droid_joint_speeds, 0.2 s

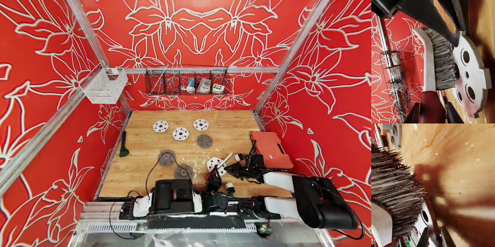R joints -2 78 13 0 -49 33, 209 -185 27, 32 75 -58, -24 -53 -82, 16. L joints -87 125 49 54 -69 78, 181 -97 75, 95 -27 -14, -10 17 -98, 30. Camera -60 64 791, 64 1 -76, 0 -100 -1

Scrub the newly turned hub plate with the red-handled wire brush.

[0.00, 0.00, 0.00, 0.00, 0.00, 0.01, 0.88, 0.04, 0.03, 0.07, 0.00, 0.06, 0.05, 1.00]
